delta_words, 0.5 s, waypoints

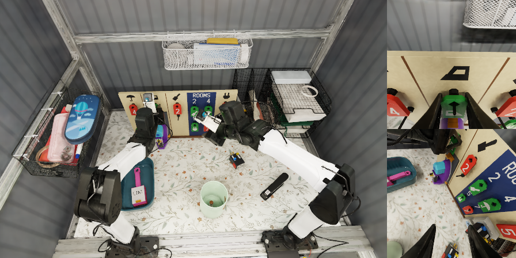R 45 627 480, -55 64 53, 47 -29 84, 51. L -186 634 620, -2 18 98, 100 -1 2, 36. Camera 900, -1 79 61, 100 2 0

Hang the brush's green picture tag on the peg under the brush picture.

R left 30 down 13 away 58 tipaway 15 cw 42 tipleft 19 open 1 L near 11 tipleft 1 open 15
